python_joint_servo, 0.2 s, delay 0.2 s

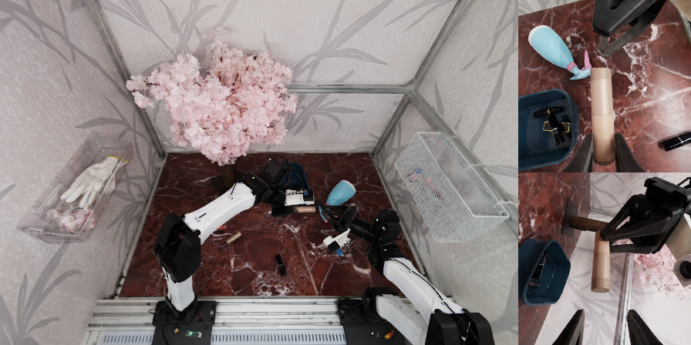R joints 1 55 17 29 -53 -111, 272 -168 212, 59 80 -10, -12 21 97, 42. L joints -42 105 92 -43 26 47, 289 -65 200, 7 -66 -75, -98 9 -16, 19. Camera -107 69 889, 63 -1 -78, -1 -100 1
right.servo_j([0.017, 0.968, 0.298, 0.499, -0.920, -1.933])
right.gripper.move(0.042)
left.servo_j([-0.739, 1.827, 1.605, -0.753, 0.458, 0.827])
left.gripper.move(0.019)

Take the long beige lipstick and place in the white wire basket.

right.servo_j([0.019, 0.986, 0.315, 0.514, -0.925, -1.934])
right.gripper.move(0.043)
left.servo_j([-0.739, 1.827, 1.609, -0.753, 0.458, 0.827])
left.gripper.move(0.000)
